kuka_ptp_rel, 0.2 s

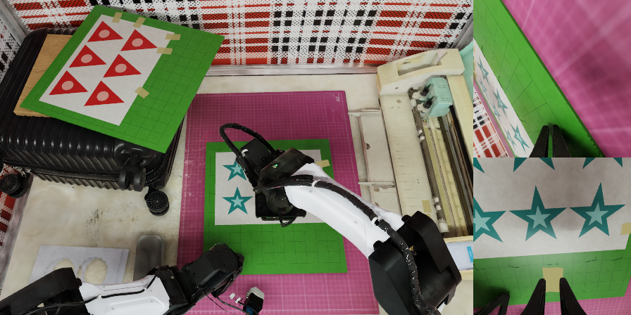R joints 41 112 86 -62 5 39, 298 -74 81, 8 -4 -100, 0 -100 4, 17. L joints -58 92 28 16 -8 81, 206 19 18, 46 -47 -75, -53 53 -66, 3. Camera 9 -13 902, 46 4 -89, 1 -100 -4

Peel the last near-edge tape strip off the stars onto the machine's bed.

R: PTP_REL {A1 -8.57, A2 -4.75, A3 -6.11, A4 0.90, A5 -1.14, A6 -8.01}
R: GRIP(1.6)
L: PTP_REL {A1 -0.18, A2 0.04, A3 0.05, A4 -0.03, A5 -0.12, A6 -0.14}
L: GRIP(2.9)
